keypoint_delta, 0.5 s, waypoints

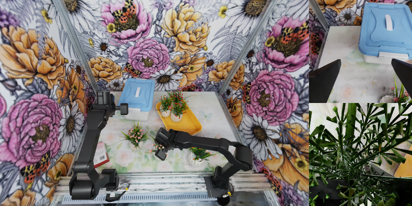R 74 811 345, -26 91 32, 53 -14 83, 10. L -224 606 486, -2 66 75, 100 0 2, 86. Camera 882, 2 76 65, 100 -2 0

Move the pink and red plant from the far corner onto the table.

R501503500488502484508497516 L500500500500500500500500500
